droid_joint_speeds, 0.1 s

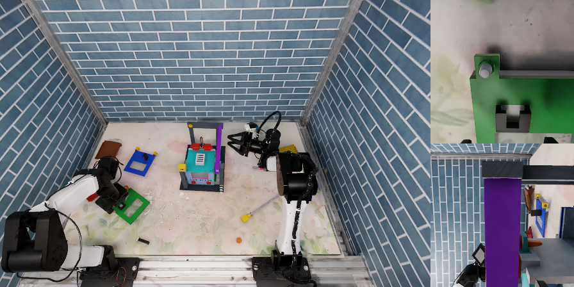R joints 1 121 64 56 -72 87, 467 -143 167, 31 95 -1, 2 -1 -100, 44. L joints 1 80 47 -54 -5 -56, 223 327 55, 5 9 -100, 85 -53 -1, 53. Camera -120 -86 875, 63 1 -78, 0 -100 -2

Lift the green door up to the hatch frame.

[0.00, 0.00, 0.00, 0.00, 0.00, 0.00, 0.54, 0.03, 0.04, -0.09, 0.13, 0.00, 0.03, 0.44]
